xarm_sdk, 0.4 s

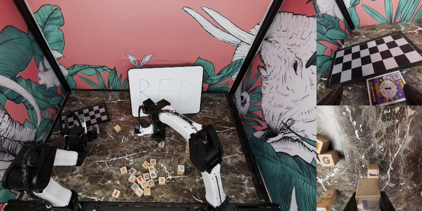R 313 -59 108, 0 0 -100, 100 -2 0, 30. L 380 351 85, 87 31 -40, 23 -95 -23, 93. Camera -120 -50 893, 64 -1 -77, 1 -100 2
right.set_servo_cartesian([313.2, -58.9, 107.5, 179.9, 0.1, 88.6])
right.set_gripper_position(270)
left.set_servo_cartesian([380.4, 350.8, 85.3, -149.6, -62.7, -13.9])
left.set_gripper_position(849)

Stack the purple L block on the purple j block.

right.set_servo_cartesian([322.2, -69.6, 93.5, 180.5, 0.8, 85.2])
right.set_gripper_position(3)
left.set_gripper_position(850)
